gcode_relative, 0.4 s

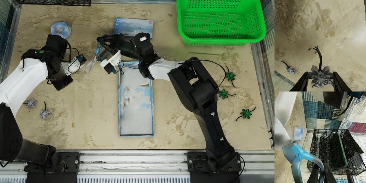R 451 131 136, 33 94 -1, -6 3 100, 8. L 309 288 79, 14 17 -98, -77 -61 -21, 46. Camera 1 -2 870, 31 -1 -95, 0 -100 1

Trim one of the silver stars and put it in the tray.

T1 G91 G1 X-0.1 Y-0.7 Z-0.1 A0.0 B0.0 C0.0 S0.0
T2 G91 G1 X16.9 Y-9.6 Z1.6 A0.9 B-2.8 C-41.3 S43.9
